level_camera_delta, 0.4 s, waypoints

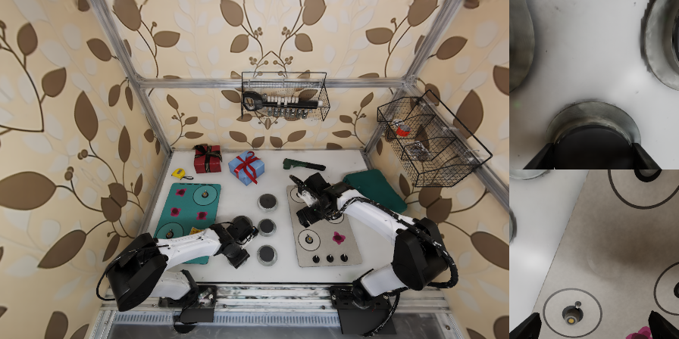R 217 785 384, -9 98 18, 89 0 46, 93. L -81 863 264, 13 99 11, 65 0 -76, 62. Camera 888, -1 78 63, 100 1 0

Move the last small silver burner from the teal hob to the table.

R500500499501500500501 L501499502502499499489
